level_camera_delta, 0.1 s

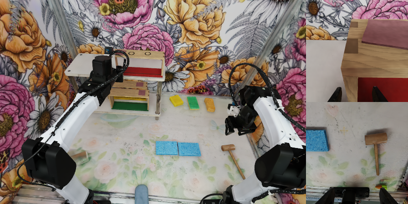R 399 590 380, 0 100 -1, 100 0 0, 60. L -165 409 614, 3 24 97, 100 1 -3, 41. Camera 790, 3 72 69, 100 -4 0

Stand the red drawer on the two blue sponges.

R500500500500500500501 L498491509504501500499
